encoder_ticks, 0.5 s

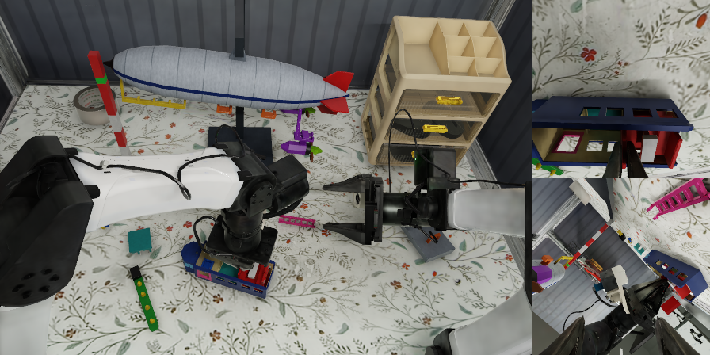R joints -3 88 34 -3 -74 76, 276 -154 121, 19 96 -22, -68 -3 -73, 61. L joints -57 113 85 -63 0 -39, 201 0 55, -1 1 -100, -31 -95 -1, 3. Camera -122 2 696, 63 -6 -78, -4 -100 5
2009,3046,2436,2017,1202,2910,61,1402,3335,3019,1333,2043,1605,3

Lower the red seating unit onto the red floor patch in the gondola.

2009,3046,2436,2017,1202,2910,61,1396,3352,3008,1367,2042,1597,0
